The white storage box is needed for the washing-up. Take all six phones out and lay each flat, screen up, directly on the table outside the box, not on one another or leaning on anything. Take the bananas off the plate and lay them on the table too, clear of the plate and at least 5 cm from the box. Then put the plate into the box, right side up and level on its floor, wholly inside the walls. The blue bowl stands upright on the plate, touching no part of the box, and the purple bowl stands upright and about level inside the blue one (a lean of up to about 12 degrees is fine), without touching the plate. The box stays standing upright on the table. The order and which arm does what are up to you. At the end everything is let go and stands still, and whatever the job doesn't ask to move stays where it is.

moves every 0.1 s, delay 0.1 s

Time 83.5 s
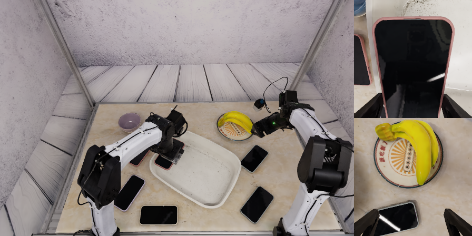C548 R593690401475588541586501551086 L483692365501599515588507453076

L457479488504501498490
L460484490505502497490
L461487493506503497490
L462490494507503496490
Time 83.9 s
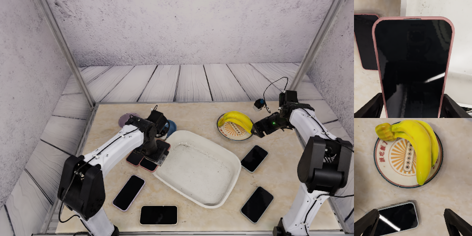C548 R593690401475588541586501551086 L468691361500599514589507454076

L464491497508504496490
L465493498509504496490
L466495499509504497490
L467497499509504497490
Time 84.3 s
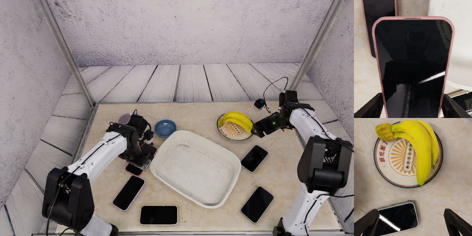C548 R593690401475588541586501551086 L452694357501599515589506455076

L468499499509505498490
L468501499509505498490
L469503500509505498490
L469504501509505498490
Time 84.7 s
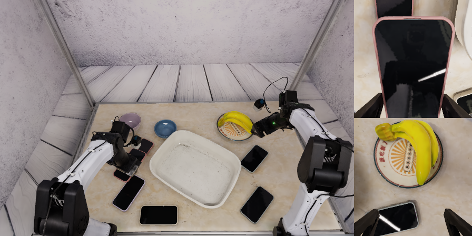C548 R593690401475588541586501551086 L440699353501599515589506455076

L470505501509505499490
L470506503508505499490
L471507504508505500490
L472509505508505500490
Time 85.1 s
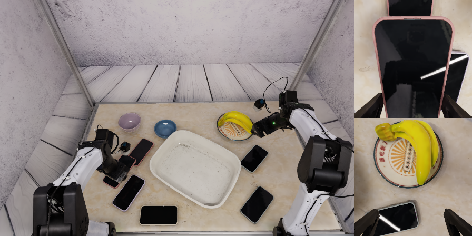C548 R593690401475588541586501551086 L429705350501599515589506455076

L474512505507505500490
L479512507506505500490
L483512509505505499490
L491506510505505499490
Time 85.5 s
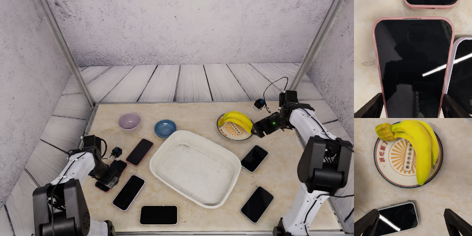C548 R593690401475588541586501551086 L421711349501599515588506454076

L495506509504504499490
L497506509504503499490
L498506508503502498490
L498506506503501498490
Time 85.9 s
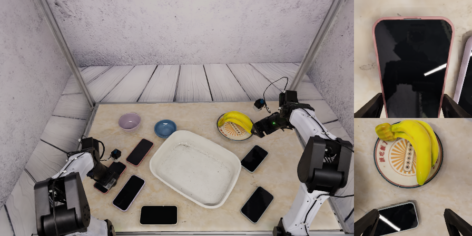C548 R593690401475588541586501551086 L420715349501599514587506452076

L500504507503501498490
L501502507504501499490
L502501505502501498490
L502500503501501498490
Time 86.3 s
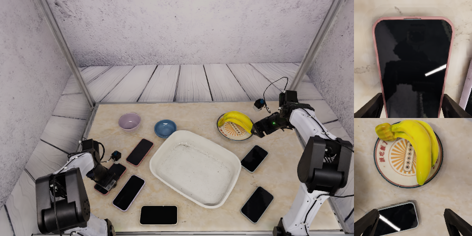C548 R593690401475588541586501551086 L420717349502599513587505452076

L503501501500501497490
L503501500500500497490
L503499501
L503497502
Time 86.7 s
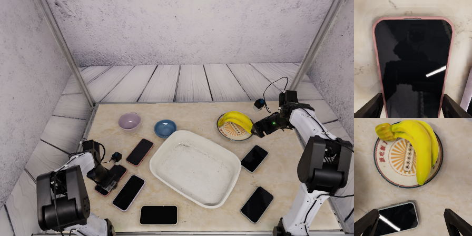C548 R593690401475588541586501551086 L420719348502599511587503451076

L503496502
L502496502
L503496502
L503496502
L502496502
L501497501
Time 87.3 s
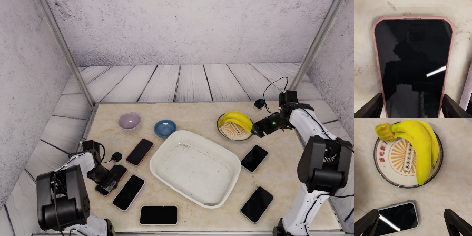C548 R593690401475588541586501551086 L420719348504599511587502451076

L500497501
L500497502
L500497502
L500497501
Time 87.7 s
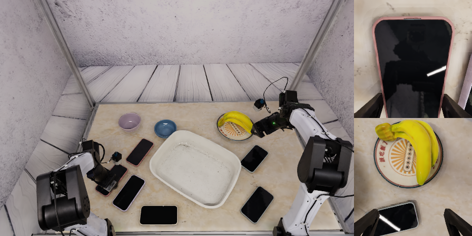C548 R593690401475588541586501551086 L421719348505599511587501452076

L499497502
L499497502
L499498501
L500499501
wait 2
